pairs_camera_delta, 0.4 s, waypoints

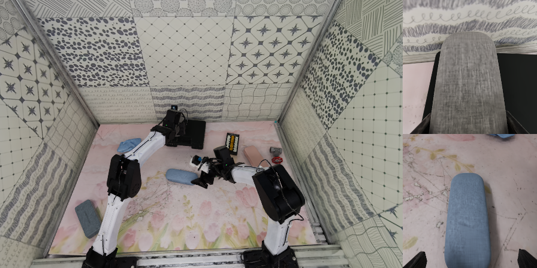R -26 190 914, -80 23 55, 21 -75 63, 87. L -133 -42 1039, 4 -19 98, 100 4 -3, 62. Camera 898, 1 -63 -77

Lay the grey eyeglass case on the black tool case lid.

R: position x=+0 y=+0 z=-1 rotation rx=+0.0 ry=-0.4 rz=-0.2 grip=-1 | L: position x=+1 y=+14 z=+21 rotation rx=+0.7 ry=-0.3 rz=-0.4 grip=-41
